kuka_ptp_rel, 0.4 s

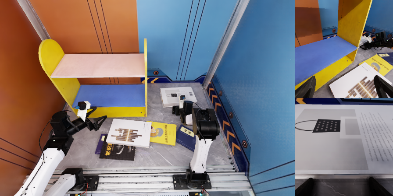R joints -3 119 52 32 -6 -4, 501 -316 14, 83 6 -55, 7 -100 0, 90. L joints 0 49 34 -1 43 4, 287 191 258, 72 -67 -20, -67 -74 10, 95. Camera -128 -65 873, 64 0 -77, -1 -100 0

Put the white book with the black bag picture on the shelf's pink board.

R: PTP_REL {A1 0.68, A2 5.83, A3 7.10, A4 1.12, A5 1.74, A6 1.01}
R: GRIP(57.3)
L: PTP_REL {A1 -8.13, A2 10.01, A3 8.55, A4 10.67, A5 20.48, A6 -3.58}
